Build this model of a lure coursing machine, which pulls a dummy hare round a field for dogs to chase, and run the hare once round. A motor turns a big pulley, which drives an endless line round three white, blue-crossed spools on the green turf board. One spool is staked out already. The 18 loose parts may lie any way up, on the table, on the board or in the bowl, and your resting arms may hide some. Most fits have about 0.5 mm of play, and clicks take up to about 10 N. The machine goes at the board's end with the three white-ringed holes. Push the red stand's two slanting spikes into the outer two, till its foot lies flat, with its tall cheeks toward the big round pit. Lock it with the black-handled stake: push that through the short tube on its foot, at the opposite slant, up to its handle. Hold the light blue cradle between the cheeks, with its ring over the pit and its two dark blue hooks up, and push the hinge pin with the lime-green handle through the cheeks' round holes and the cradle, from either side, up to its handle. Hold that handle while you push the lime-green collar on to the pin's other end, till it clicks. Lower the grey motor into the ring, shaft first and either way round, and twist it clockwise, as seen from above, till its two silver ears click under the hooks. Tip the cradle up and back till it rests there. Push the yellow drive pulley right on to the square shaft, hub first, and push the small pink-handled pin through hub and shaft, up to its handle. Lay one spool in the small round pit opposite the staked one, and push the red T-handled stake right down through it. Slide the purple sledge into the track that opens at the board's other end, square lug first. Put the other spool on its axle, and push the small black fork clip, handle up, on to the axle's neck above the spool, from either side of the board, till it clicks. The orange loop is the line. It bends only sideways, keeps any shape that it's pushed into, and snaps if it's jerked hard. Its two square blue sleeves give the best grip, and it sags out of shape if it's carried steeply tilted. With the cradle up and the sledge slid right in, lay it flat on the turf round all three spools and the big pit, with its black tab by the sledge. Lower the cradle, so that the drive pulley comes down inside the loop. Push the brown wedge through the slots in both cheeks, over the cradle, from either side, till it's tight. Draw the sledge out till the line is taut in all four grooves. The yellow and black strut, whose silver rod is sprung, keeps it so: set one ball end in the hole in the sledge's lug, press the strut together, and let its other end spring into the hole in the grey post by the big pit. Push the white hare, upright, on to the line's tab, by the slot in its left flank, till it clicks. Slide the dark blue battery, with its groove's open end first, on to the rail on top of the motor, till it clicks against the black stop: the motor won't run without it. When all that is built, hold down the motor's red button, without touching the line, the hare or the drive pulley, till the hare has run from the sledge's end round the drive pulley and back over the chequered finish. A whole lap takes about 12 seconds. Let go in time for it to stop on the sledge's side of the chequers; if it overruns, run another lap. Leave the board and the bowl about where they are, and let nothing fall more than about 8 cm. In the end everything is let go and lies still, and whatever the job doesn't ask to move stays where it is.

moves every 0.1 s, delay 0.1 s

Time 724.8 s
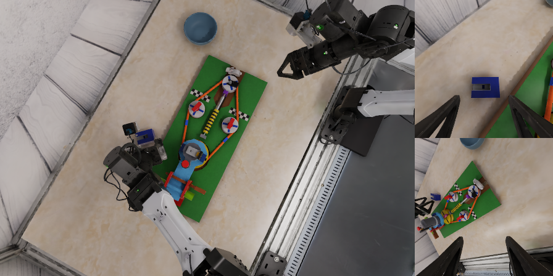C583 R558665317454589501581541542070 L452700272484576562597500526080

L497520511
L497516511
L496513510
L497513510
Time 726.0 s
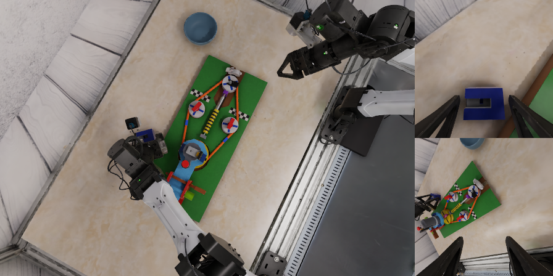C583 R558665317454589501581541542070 L452707277484577562597499526080

L499508503
L499506501
L499503500
hold
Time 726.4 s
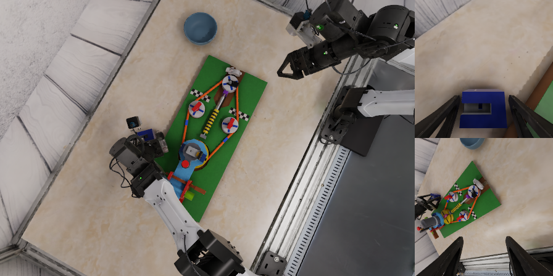C583 R558665317454589501581541542070 L452709278483577562596499527080

hold
hold
L500499500499500500460
L500500499499500500460
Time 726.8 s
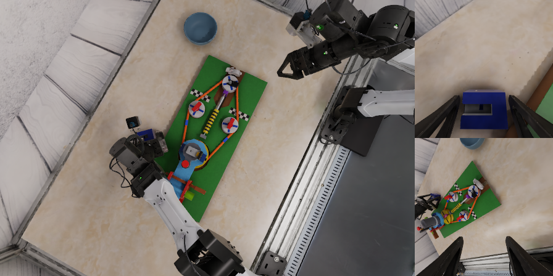C583 R558665317454589501581541542070 L451709278483577562596500527071

L501500499499500500460
L502502499499500499460
L502501499499500499460
L502501499500500499460
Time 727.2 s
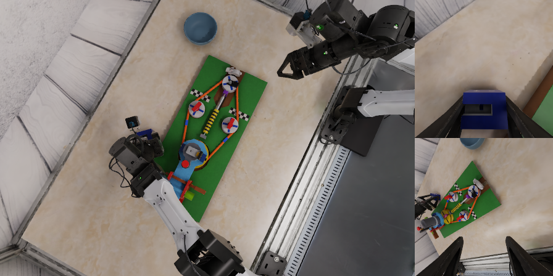C583 R558665317454589501581541542070 L451709278482577561596500528056

hold
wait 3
R488494495504500507500 L505487498500499496490
R475489489509500514500 L509473497500497491490
R469483485510500519500 L512459497501495488490
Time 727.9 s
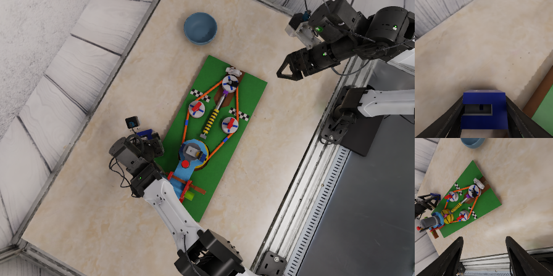C583 R556666316453588501580541544070 L451709278483578561596498528056

R468477488510502522500 L513446498504493488490
R468474493509504523500 L512436500507493489490
R466473489508503525500 L514429501509491487490
R464471484507502527500 L515426503511489486490
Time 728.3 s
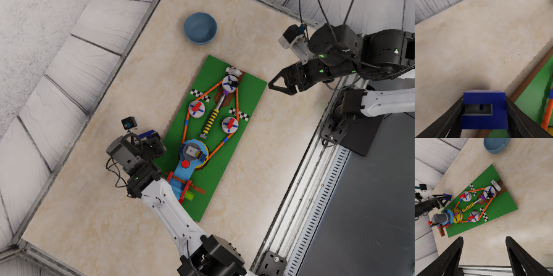C583 R549663308440580505570550551070 L455703276490580559592486536056

R471473490505503523500 L513439502510491489490
R470470489503503525500 L516447500509491486490
R468467486502503527500 L518452500509490484490
R474471488501502523500 L515459500508492487490
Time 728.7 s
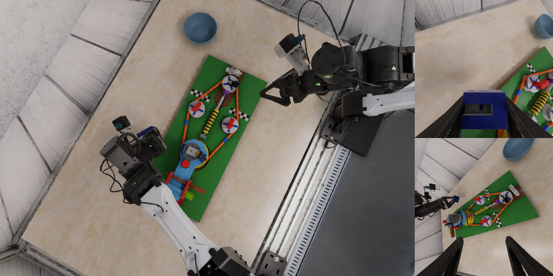C583 R541660301426567507559559554070 L458691276494578562585471544056

R472467486499501525500 L516454500508491486490
R470464485498501528500 L518450500509491485490
R468463477496499531500 L521449499509489481490
R467460474494498533500 L522446499509488480490
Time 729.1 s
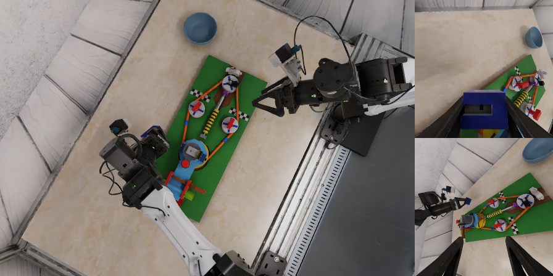C583 R534657294416554503546569556070 L462686276500577564574457552056

R466456476492499534500 L523447499509488479490
R466454476491499534500 L524449499508488478490
R468455476489499534500 L525450499508488478490
R470454477487498534500 L525452498507488477490
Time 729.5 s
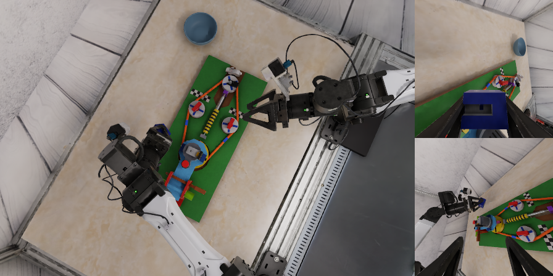C583 R525653284406533496526581553070 L468679275507573568555440559056

R473455478486497532500 L525452498507488477490
R475456479485497531500 L525454496506489476490
R480462480487496527500 L526457496505489476490
R484469482488496523500 L526459495504489475490
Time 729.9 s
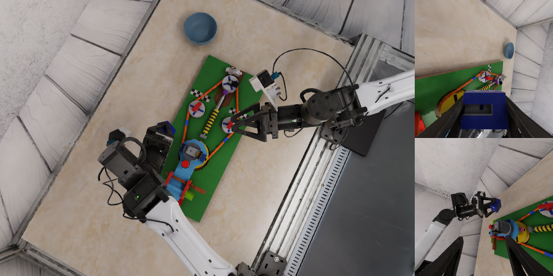C583 R516650276401512490506589545070 L473671275514569571531429563056

R492472490491498518500 L527460495503489475490
R497473495494499514500 L528460494503490475490
R501475499496499511500 L528461494502490475490
R501480500497500509500 L528463493502490474490
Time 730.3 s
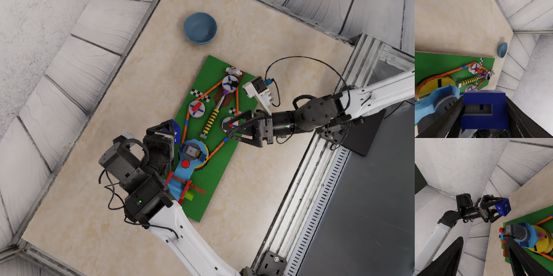C583 R513647272401500487495592539070 L478665275521564574506424565056

R501484500498500507500 L528465493501491474490
R501486501498500506500 L528466492500491474490
R501490500499500504500 L528466493500491474490
R501494500 L529466492499492473490
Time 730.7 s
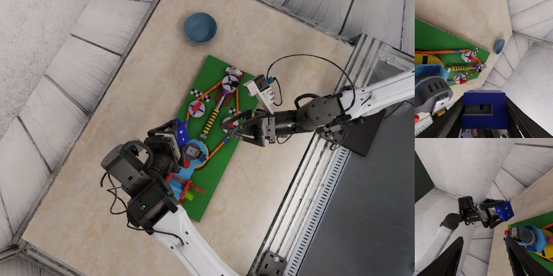C583 R513644272401495487491592537070 L483660274527560575483426565056

R501497500 L529466492499492473490
L529467492499492473490
L529468491498493473490
L528468492498493473490
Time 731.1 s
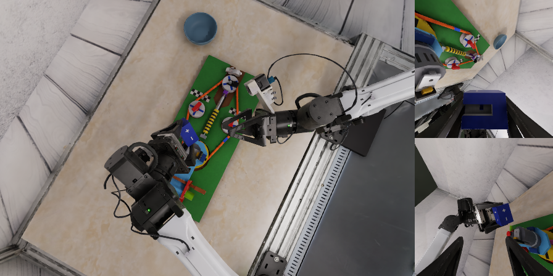C583 R513642272401493487489592536070 L490655273535555576456438565056

L522471493499495480490
L521474492499496482490
L520475492499497483490
L521476492499497484490
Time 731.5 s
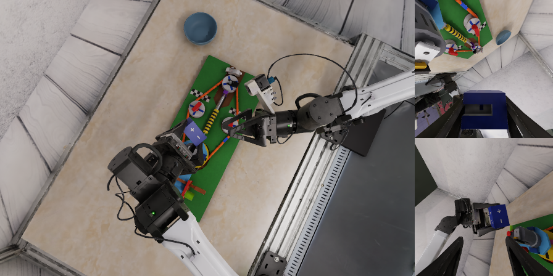C583 R513642272401493487489592536070 L494652273540550577441450563056

L519477492500498487490
L518477492500499489490
L517477493501499490490
L517477492501499489490
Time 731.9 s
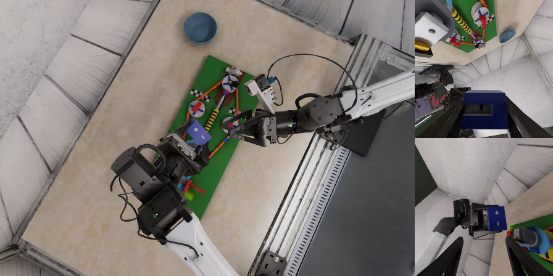C583 R513642272401493487489592536070 L497650273543548577433460563056

L518477492501499489490
L515478493502500492490
L512479494503501495490
L510481494504501498490
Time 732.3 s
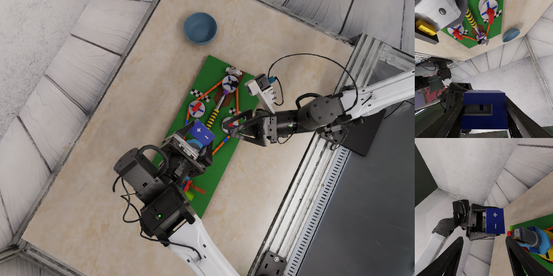C583 R513642272401493487489592536070 L499649272545546576428468562056

L509482494504502499490
L509482494504502499490
L509481494504502499490
L508483494504501500490
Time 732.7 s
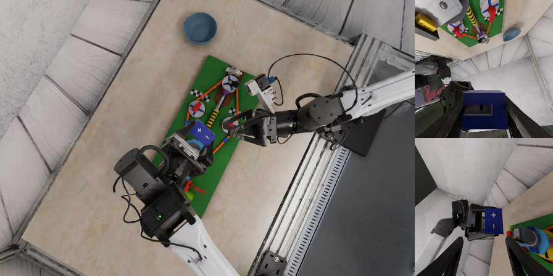C583 R513642272401493487489592537070 L500648272546545577428468562056

L506488496
L503496498
L499503501
L498506502
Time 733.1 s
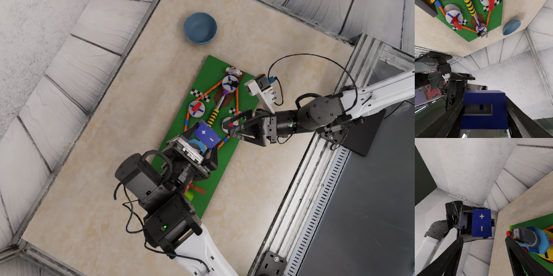C583 R513642272401493487489592537070 L502643270546542578429466561056

L498506502
L498505502
L498505502
L498505502
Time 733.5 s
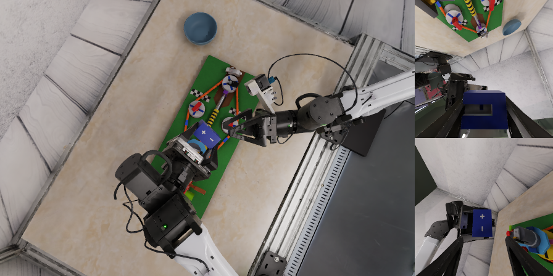C583 R513642272401493487489592537070 L502643270546542578428466561056

L498505501
L499505501
L499505501
L499504501
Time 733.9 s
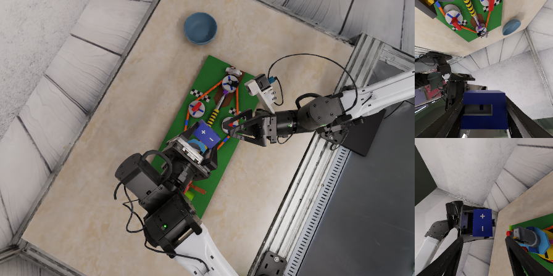C583 R513642272401493487489592537070 L502643270546542578428466561056

L499503501
L499502501
hold
hold
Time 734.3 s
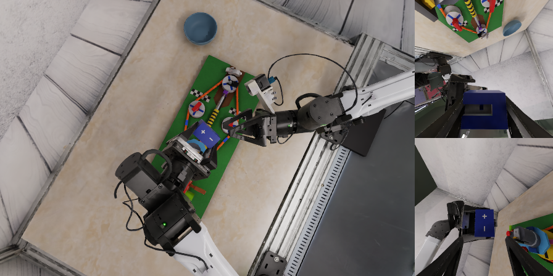C583 R513642272401493487489592537070 L502644271546543578428467561056

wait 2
R495499499
R490498499
R485498498
R481496497
R480492496
R481489496
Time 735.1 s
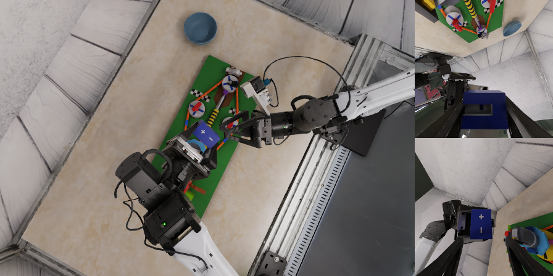C583 R510644271401496487491592537070 L502644271546543578428467561056

R485489497500500503500
R486490498
R486490499500500503500
R485489499499500503500
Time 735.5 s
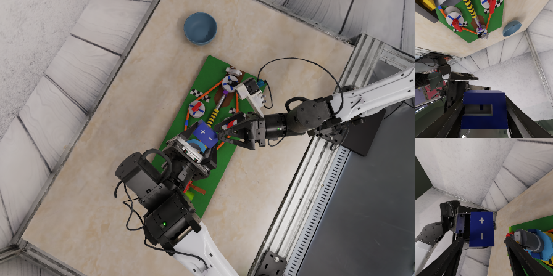C583 R507644271401496487492592538070 L502644271546543578428467561056

R487490499499500503500
R487490500499500503500
R487490501499500503500
R485490501499500503500
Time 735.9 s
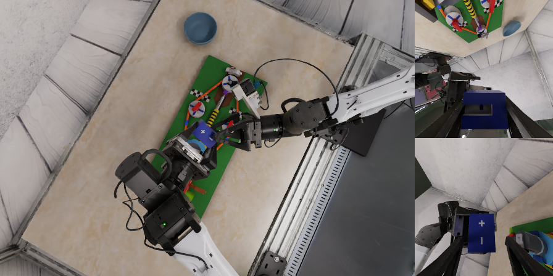C583 R505644270401496487492592538070 L502644271546543578428466561056

R488490501499500503500
R491491500499500503500
R493491500499500503500
R493491500499500503500
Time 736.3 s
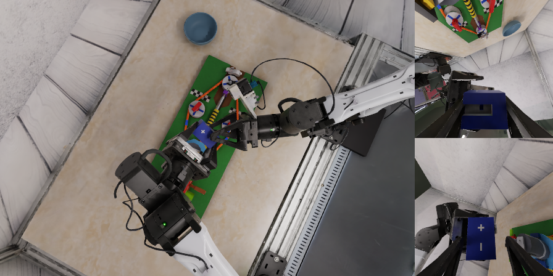C583 R503644270401496488492592538070 L502644271546543578428466561056

R493491500499500503500
R493491500499500503500
R494492500499500503500
R497495501
R498497501
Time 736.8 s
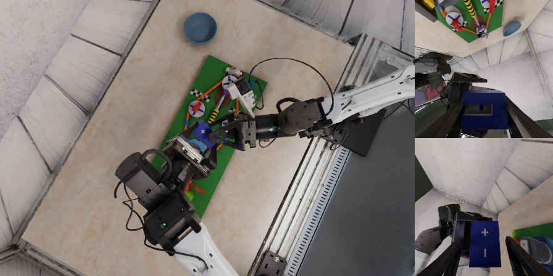C583 R502642270401494488490592538070 L502644271546543578428466561056

R499499500
hold
hold
R500501499500500499460
